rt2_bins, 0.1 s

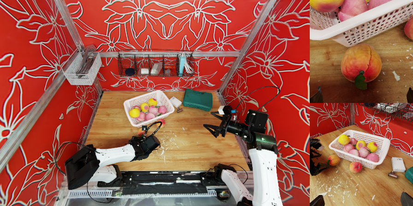R 212 -210 327, 60 74 -31, 78 -63 0, 88. L 234 148 80, 78 9 -62, 1 -99 -13, 96. Camera -132 74 869, 65 -1 -76, -1 -100 0

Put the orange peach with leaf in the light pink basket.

0 128 128 128 128 128 128 28 128 128 128 128 128 128 5
